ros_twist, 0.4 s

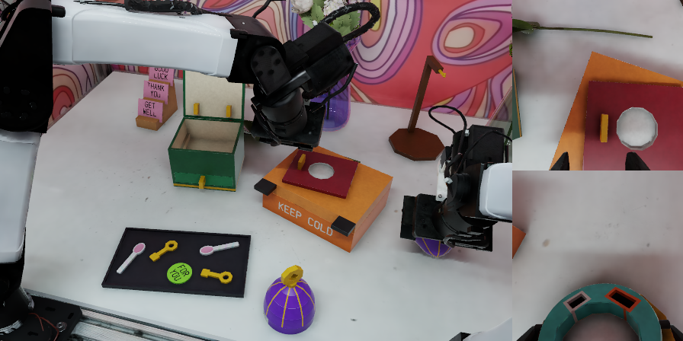R 299 -290 42, 56 3 -83, 4 -100 0, 82. L 337 -44 150, 58 -6 -81, -6 -100 3, 35. Camera -243 -130 566, 74 20 -64, 26 -97 0

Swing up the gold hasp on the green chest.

right_twist: {linear: {x: 0.000, y: 0.000, z: -0.006}, angular: {x: 0.00, y: 0.00, z: 0.00}}
right_gripper: {position: 0.041}
left_twist: {linear: {x: -0.016, y: -0.021, z: -0.012}, angular: {x: -0.01, y: 0.08, z: -0.02}}
left_gripper: {position: 0.036}
